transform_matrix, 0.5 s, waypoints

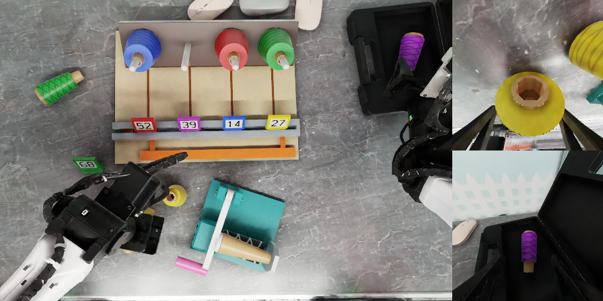R 507 -413 90, 92 -19 -34, -21 -98 0, 75. L 188 162 44, -15 3 -99, -20 -98 0, 91. Camera 278 -4 719, 10 -3 -99, 0 -100 3
right matrix: 0.335 -0.207 0.919 0.507 -0.070 -0.978 -0.195 -0.413 0.940 0.000 -0.342 0.090; gripper: 0.075
left matrix: 0.968 -0.203 -0.149 0.188 -0.200 -0.979 0.033 0.162 -0.152 -0.002 -0.988 0.044; gripper: 0.091

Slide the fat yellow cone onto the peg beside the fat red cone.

right matrix: 0.335 -0.207 0.919 0.506 -0.070 -0.978 -0.195 -0.413 0.940 0.000 -0.342 0.090
left matrix: 0.969 -0.211 -0.131 0.193 -0.210 -0.977 0.026 0.160 -0.134 0.002 -0.991 0.034; gripper: 0.088
